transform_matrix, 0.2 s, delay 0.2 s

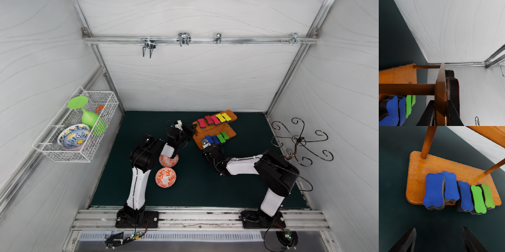R 360 -77 68, 84 5 -54, 32 -86 41, 55. L 489 16 141, 73 -68 -1, -2 -4 100, 13. Camera -150 53 875, 66 0 -75, 0 -100 0
right matrix: 0.443 0.316 0.839 0.360 0.515 -0.856 0.050 -0.077 0.733 0.410 -0.542 0.068; gripper: 0.055
left matrix: 0.683 -0.020 0.730 0.489 0.729 -0.040 -0.683 0.016 0.043 0.999 -0.013 0.141; gripper: 0.013

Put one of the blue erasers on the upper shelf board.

right matrix: 0.431 0.276 0.859 0.377 0.505 -0.863 0.024 -0.074 0.748 0.423 -0.511 0.039; gripper: 0.056
left gripper: 0.005
